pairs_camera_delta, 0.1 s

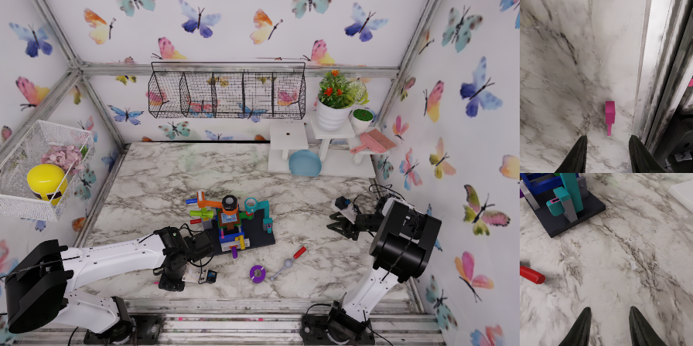R 252 171 898, -74 12 66, 43 -68 59, 35. L -255 321 784, -24 59 77, -9 78 -62, 42. Camera 881, 1 -63 -77

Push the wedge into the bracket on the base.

R: position x=-4 y=-5 z=-9 rotation rx=+2.0 ry=-0.5 rz=+0.3 grip=-1 | L: position x=-2 y=+1 z=-1 rotation rx=-0.5 ry=-0.4 rz=+0.6 grip=+1
